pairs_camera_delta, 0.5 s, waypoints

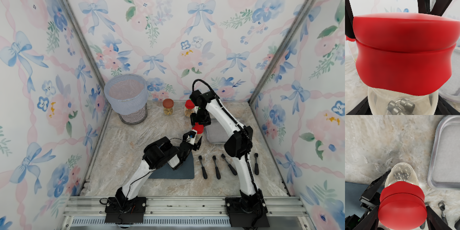R 159 64 905, -3 60 80, 100 -4 6, 64. L 152 132 973, 53 -61 59, 85 42 -33, 74. Camera 901, 1 -63 -78

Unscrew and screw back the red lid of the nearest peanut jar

R: position x=+0 y=-10 z=-16 rotation rx=+2.7 ry=-1.8 rz=+0.1 grip=-41 | L: position x=+0 y=+0 z=+0 rotation rx=+0.5 ry=-0.1 rz=-0.4 grip=-41
